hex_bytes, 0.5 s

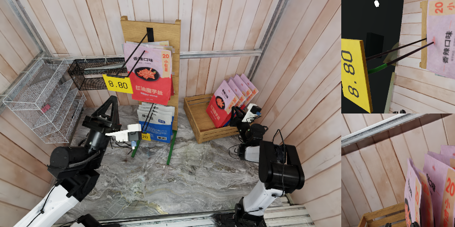R 322 620 573, -16 -16 97, 92 33 20, 19. L -170 331 342, 33 -57 75, 10 81 58, 2. Camera 858, -1 75 66, 100 1 0

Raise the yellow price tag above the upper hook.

7FD8057FF800800800CCB80380B800800800800FA9
